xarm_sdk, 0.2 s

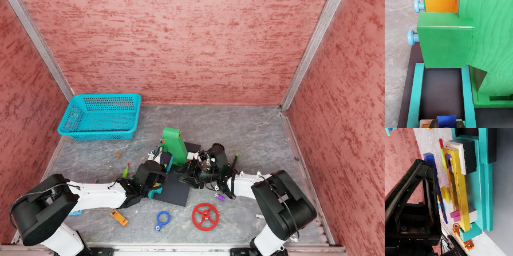R 273 -23 104, 17 91 -39, -24 -35 -91, 44. L 334 61 87, 84 -22 -50, -24 -97 1, 15. Camera -123 -66 882, 63 -1 -78, 0 -100 1
right.set_servo_cartesian([273.4, -22.9, 103.7, -113.3, 9.1, -14.3])
right.set_gripper_position(388)
left.set_servo_cartesian([334.0, 60.6, 86.7, 178.8, -60.2, -13.1])
left.set_gripper_position(131)

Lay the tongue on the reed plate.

right.set_servo_cartesian([273.2, -22.6, 103.7, -113.3, 9.1, -14.3])
right.set_gripper_position(389)
left.set_servo_cartesian([329.4, 66.3, 79.3, 178.9, -59.6, -12.6])
left.set_gripper_position(94)
